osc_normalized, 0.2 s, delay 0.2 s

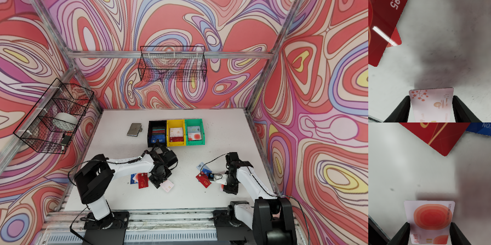R 144 -300 30, 1 -1 -100, 96 -28 1, 53. L 183 55 30, 0 -1 -100, 74 -67 1, 53. Camera -127 -58 908, 63 -1 -77, -1 -100 0

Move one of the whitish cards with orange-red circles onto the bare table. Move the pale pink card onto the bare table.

[-0.001, 0.000, -0.016, 0.000, 0.000, 0.000, -0.09, -0.003, -0.001, -0.014, 0.000, 0.000, 0.000, -0.11]
